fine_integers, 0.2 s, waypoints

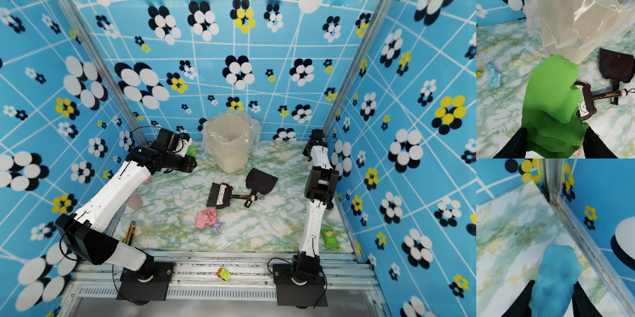R 604 -500 62, 49 -34 -80, -54 -84 3, 40. L 364 150 273, 55 -23 -80, -29 -95 8, 57. Camera -116 -71 874, 65 2 -76, 2 -100 -1
60399,-49979,6185,26936,-7756,8852,3983,36384,15046,27348,28081,-3816,9134,5718

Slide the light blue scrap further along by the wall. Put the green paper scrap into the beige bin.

63177,-49578,3779,27467,-6054,10109,3658,40686,11188,34693,25606,-4725,13004,5328
